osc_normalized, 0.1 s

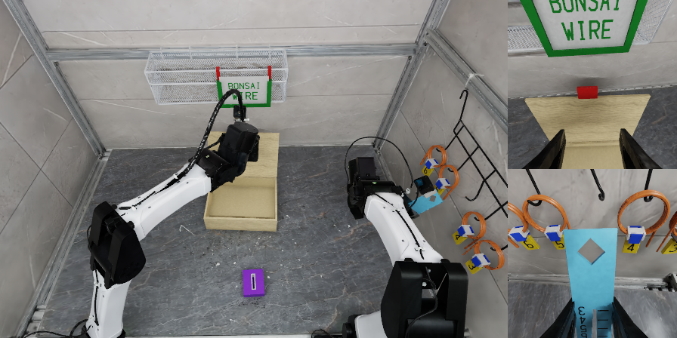R 287 -469 230, 13 -89 -44, -99 -11 -8, 38. L 499 -28 290, 91 -8 -41, -9 -100 -1, 56. Camera -129 -58 885, 65 0 -76, -1 -100 -1

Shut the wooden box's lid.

[-0.004, -0.050, -0.012, 0.001, 0.006, -0.001, 1.00, 0.039, -0.002, -0.017, 0.000, 0.000, 0.000, -0.19]
